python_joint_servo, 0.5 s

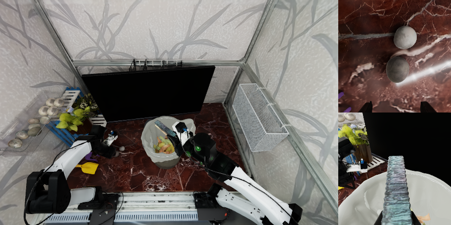R joints 47 46 50 -18 0 0, 212 -78 341, 67 71 -23, 73 -69 0, 23. L joints 0 75 46 -50 6 21, 247 289 84, 21 -9 -97, -37 -93 1, 52. Camera -122 -65 894, 65 -1 -76, -1 -100 0
right.servo_j([0.821, 0.798, 0.879, -0.320, -0.006, 0.002])
right.gripper.move(0.023)
left.servo_j([-0.001, 1.314, 0.809, -0.864, 0.097, 0.361])
left.gripper.move(0.052)

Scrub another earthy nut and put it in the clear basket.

right.gripper.move(0.000)
left.servo_j([-0.012, 1.316, 0.806, -0.844, 0.100, 0.381])
left.gripper.move(0.053)
